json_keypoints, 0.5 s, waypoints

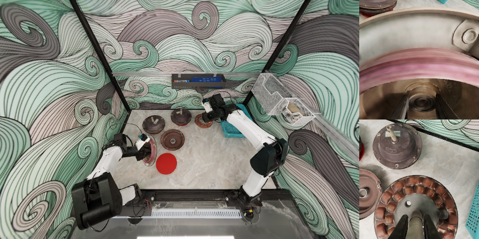R 442 -116 229, 52 24 -82, 37 -93 -3, 19. L 247 249 135, 35 -72 -59, -80 -56 21, 37. Camera -55 60 795, 65 0 -76, 0 -100 0
{"right": {"points": [379.9, -144.1, 327.4, 435.1, -97.6, 229.6, 449.6, -133.7, 228.4]}, "left": {"points": [204.9, 336.1, 206.6, 224.7, 233.4, 141.3, 270.1, 265.6, 129.3]}}

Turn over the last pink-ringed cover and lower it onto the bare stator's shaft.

{"right": {"points": [359.3, -68.5, 308.9, 421.5, -33.7, 211.9, 428.6, -52.4, 211.8]}, "left": {"points": [197.7, 337.9, 213.2, 237.4, 235.4, 164.1, 254.2, 245.6, 160.5]}}
